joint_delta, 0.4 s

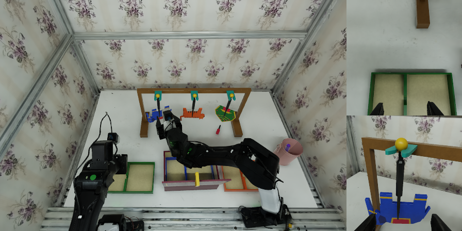R joints 56 117 72 40 43 1, 406 81 215, 98 20 -5, 21 -98 4, 60. L joints -5 49 46 -49 1 0, 239 282 179, 63 -6 -78, -10 -99 0, 46. Camera -109 95 891, 61 -6 -79, -10 -99 0

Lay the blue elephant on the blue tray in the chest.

R504507507520496500500 L500500500500500500501
